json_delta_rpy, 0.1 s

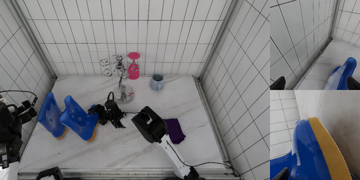R 384 203 44, 27 89 -36, -18 -32 -93, 75. L 205 418 373, 77 54 -34, 57 -82 0, 92. Camera -136 -57 886, 65 0 -76, 0 -100 0

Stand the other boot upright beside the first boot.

{"right": {"position": {"x": 0.0, "y": -0.3, "z": -0.7}, "rotation": {"roll": 0.1, "pitch": 0.1, "yaw": -0.3}, "grip": 0.94}, "left": {"grip": 1.00}}
